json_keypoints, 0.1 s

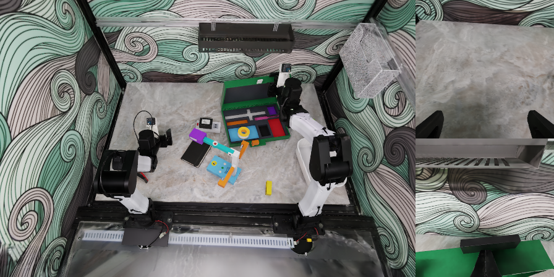R 569 -223 253, 98 8 -17, 8 -100 0, 0. L 392 303 71, 90 -3 -43, 0 -100 7, 92. Camera -159 45 956, 50 3 -86, 3 -100 -1
{"right": {"points": [451.5, -232.2, 273.1, 568.7, -212.9, 253.1, 570.2, -232.9, 253.0]}, "left": {"points": [284.0, 306.1, 122.4, 392.6, 246.9, 75.1, 392.3, 358.6, 67.2]}}

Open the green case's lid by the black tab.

{"right": {"points": [468.1, -222.9, 273.8, 586.2, -202.5, 262.4, 588.0, -222.5, 262.3]}, "left": {"points": [284.0, 306.1, 122.5, 392.7, 246.9, 75.3, 392.4, 358.6, 67.4]}}
